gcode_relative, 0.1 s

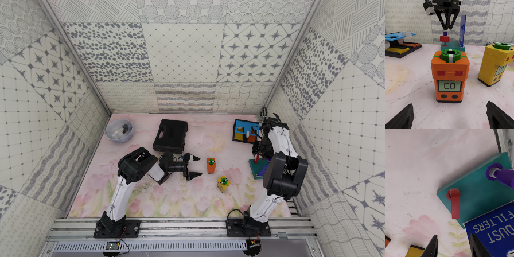R 312 -406 116, -2 -3 -100, -47 -88 3, 40. L 289 -82 51, 4 -100 -8, -100 -4 2, 90. Camera -106 -40 878, 63 -1 -78, -1 -100 1

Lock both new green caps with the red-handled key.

T1 G91 G1 X1.1 Y-2.2 Z-1.9 A0.1 B0.1 C0.3 S39.7
T2 G91 G1 X0.0 Y0.0 Z0.0 A0.0 B0.0 C0.0 S91.1
